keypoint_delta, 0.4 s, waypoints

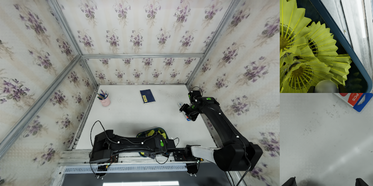R 355 627 313, 0 98 19, 72 13 -69, 67. L 64 700 101, -11 99 11, -32 7 -94, 25. Camera 791, 1 76 65, 100 -1 0

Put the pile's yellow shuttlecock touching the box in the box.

R500499501497501501504501494 L500500501504500507499501493
